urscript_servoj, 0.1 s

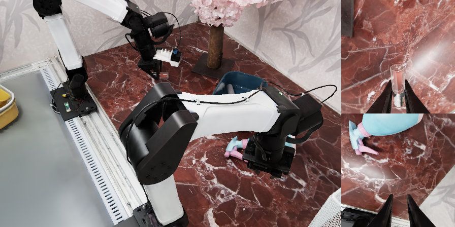R joints -6 82 64 -61 0 -38, 278 -339 125, 18 -3 -98, 50 -86 12, 30. L joints -16 84 50 -40 6 28, 277 203 64, 23 -17 -96, -72 -70 -5, 22. Camera -127 -553 738, 36 59 -72, 85 -52 0
servoj([-0.1071, 1.4307, 1.1117, -1.0652, 0.0074, -0.6571]) # right
rq_move(172) # right
servoj([-0.2867, 1.4661, 0.8747, -0.6984, 0.1039, 0.4942]) # left
rq_move(195) # left

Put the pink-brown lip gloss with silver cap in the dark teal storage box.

servoj([-0.2833, 1.4577, 0.8865, -0.6905, 0.1074, 0.4970]) # left
rq_move(255) # left
